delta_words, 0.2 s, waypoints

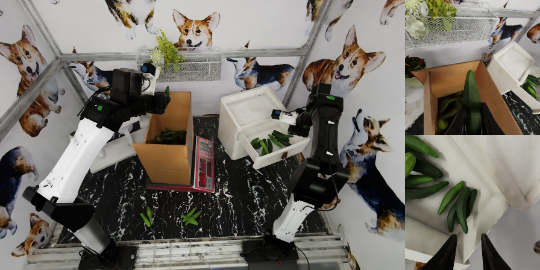R 373 591 537, -3 90 43, 36 -39 85, 35. L -137 424 528, 40 48 78, 92 -19 -35, 21. Camera 854, 0 76 65, 100 1 0

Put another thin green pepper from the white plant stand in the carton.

R left 1 up 1 near 1 tipaway 0 close 1 L right 5 up 11 away 10 tipaway 3 tipright 2 close 3
